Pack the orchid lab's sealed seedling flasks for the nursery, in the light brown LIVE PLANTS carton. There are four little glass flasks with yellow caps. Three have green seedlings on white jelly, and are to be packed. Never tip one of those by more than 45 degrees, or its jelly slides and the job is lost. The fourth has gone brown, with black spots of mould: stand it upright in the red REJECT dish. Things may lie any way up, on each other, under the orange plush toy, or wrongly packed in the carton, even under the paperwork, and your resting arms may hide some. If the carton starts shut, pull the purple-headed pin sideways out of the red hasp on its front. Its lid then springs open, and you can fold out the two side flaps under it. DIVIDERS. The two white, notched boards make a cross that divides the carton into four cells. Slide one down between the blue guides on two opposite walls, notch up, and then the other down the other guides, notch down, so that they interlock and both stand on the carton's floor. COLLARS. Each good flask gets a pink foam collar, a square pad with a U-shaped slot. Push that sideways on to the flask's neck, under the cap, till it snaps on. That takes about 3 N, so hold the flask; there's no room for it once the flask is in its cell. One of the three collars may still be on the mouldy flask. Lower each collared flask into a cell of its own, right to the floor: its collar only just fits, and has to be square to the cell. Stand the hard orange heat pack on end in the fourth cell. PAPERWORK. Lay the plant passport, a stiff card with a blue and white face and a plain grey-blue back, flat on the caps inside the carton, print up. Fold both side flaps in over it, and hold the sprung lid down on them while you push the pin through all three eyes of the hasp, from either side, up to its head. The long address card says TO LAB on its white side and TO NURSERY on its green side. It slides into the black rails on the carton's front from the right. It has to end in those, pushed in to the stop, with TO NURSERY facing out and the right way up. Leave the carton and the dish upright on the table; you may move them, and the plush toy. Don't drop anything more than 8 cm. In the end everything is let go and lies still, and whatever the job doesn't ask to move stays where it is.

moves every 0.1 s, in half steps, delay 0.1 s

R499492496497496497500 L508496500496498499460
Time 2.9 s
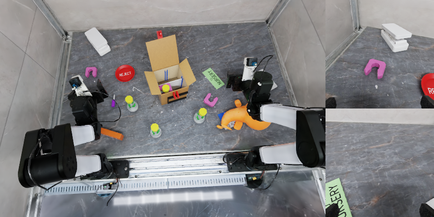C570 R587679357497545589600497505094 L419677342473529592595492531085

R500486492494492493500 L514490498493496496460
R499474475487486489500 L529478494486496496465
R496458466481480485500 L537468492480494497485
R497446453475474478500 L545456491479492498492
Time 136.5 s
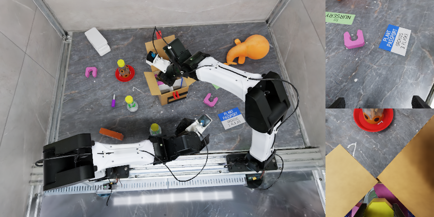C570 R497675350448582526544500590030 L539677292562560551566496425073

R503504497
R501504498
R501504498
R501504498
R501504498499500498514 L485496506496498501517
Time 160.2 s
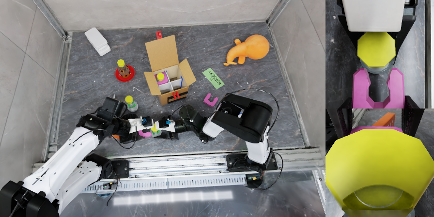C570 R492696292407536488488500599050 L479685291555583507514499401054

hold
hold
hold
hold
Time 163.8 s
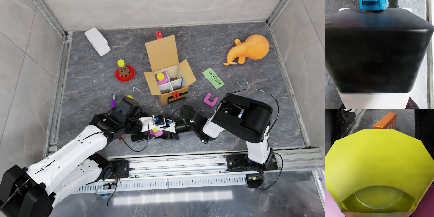C570 R492696292408536488487500599050 L490684292557582508515499401053

R497500505 L493500504
R497498505 L494500502
R497498503 L496500501
R497500503 L496500501
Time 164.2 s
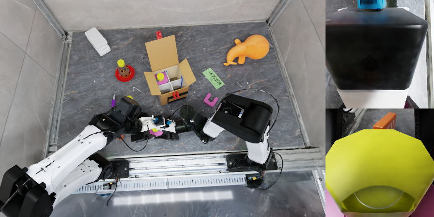C570 R492696292407536488487501599050 L490684292558581508513500401054

R497500503 L496500501
R497498503 L496500501
hold
hold
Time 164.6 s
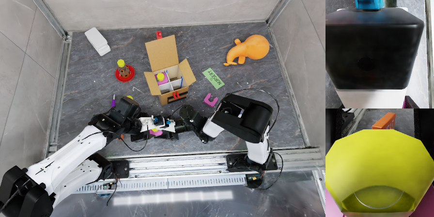C570 R492696292408536488488500599050 L490684293558581508513501401054

hold
hold
R500500500501500502526 L498500501500500500515
R500500500501500502526 L498500501498500501515
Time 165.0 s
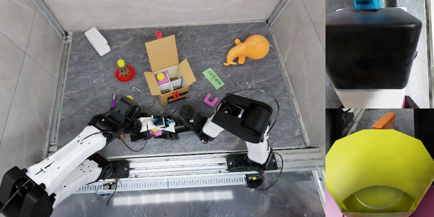C570 R492696292407536488488500599051 L490684293558581508513501401054

R500500500501500502523 L500500500498500501514
R507510496
R510516493496498495500
R510516493496498495500
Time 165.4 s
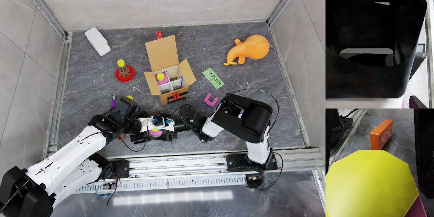C570 R490694293406533489488498599074 L490684292558581508512501401067

R510516493496498495500
R527510494499496496500 L501484502500496500500
R543502496501494498500 L501470502
R564494498502494499500 L500458508502480501500
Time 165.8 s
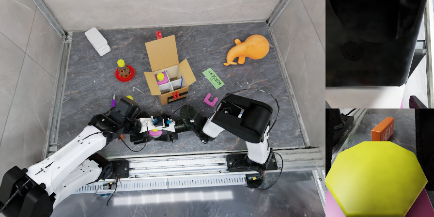C570 R494696292407535488487500599074 L489684291557582507513499401067

R576482505503494503500 L502450514502466501500
R588482504502494499500 L501466518504448501500
R593486498499492496500 L500484521502436501500
R587480500496496493500 L498494523502432501500
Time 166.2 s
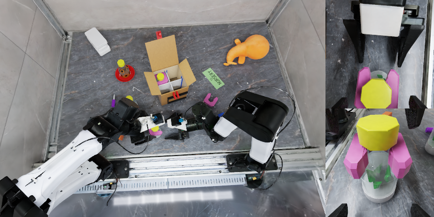C570 R507693294407536490489500599074 L490678292556581517529500404067

R581478500493500490500 L494502523502430499500
R563462517495512483500 L493500525502430499500
R547452534498522478500 L495494526503430497500
R541444540499528475500 L500488529505432496500
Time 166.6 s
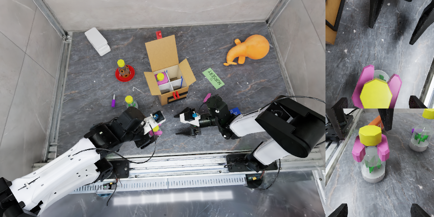C570 R517683298407537497495498600074 L491679291548583529554499416067

R538446547497532474500 L504484530507434496500
R542454544492534471500 L506486527508440498500
R543460542490536472500 L507484525508448498500
R537450543493534475500 L507482525509460495500
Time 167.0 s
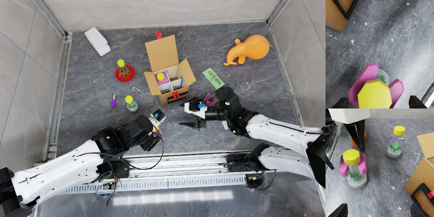C570 R521667306411543514512492599074 L492681291537585538573499432067

R534436546498534480500 L504486522510472493500
R526474540497528482500 L502488520511480495500
R523518529496524485500 L503486518511486495500
R518556518492516486500 L502488516509490495500
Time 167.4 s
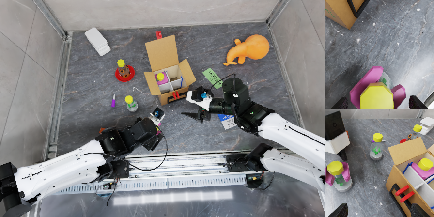C570 R523660311415546526523489597074 L492681291535584541578498437067

R512560513493510490500 L502488516510492497500
R505542511494506493500 L502488514510494497500
R503518512 L504488513510494497500
R501504512 L503490512508496498500
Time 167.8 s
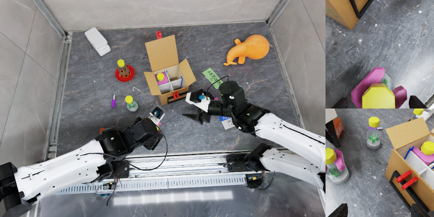C570 R524666312418550526525491596074 L492680292535583543579499439067

R501504510 L503492510506496498500
R503504510 L502494506
R503506510 L501496504
R504506507
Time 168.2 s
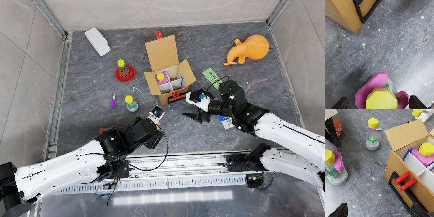C570 R524666312418550527526491596074 L492679293535582546580500440067

R502504506
hold
hold
hold
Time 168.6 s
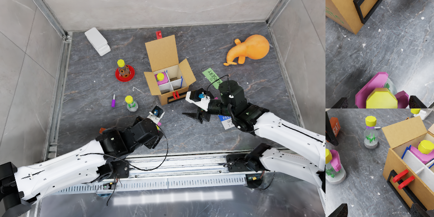C570 R524667313418551527526491596074 L492679293535582546580500440067

hold
hold
L502498499500502500460
L502498499500502500460
L502498499500502500460
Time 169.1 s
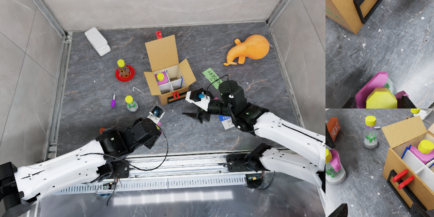C570 R524667313418551527526491596074 L492679293535582546580499440031

L499500498500500500469
L499500498500500500470
L499500498500500500470
hold
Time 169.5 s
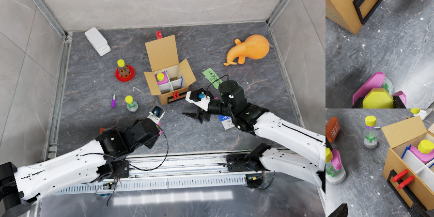C570 R525667313418551527527491596074 L492679293535582546580500440031

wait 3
R522496519494514493500 L497482497
R544496539484530486500 L493464496
R554490551484536486500 L495438505497500503490
R553486547486534487500 L501416516497498505490
R536496523489522491500 L521394536
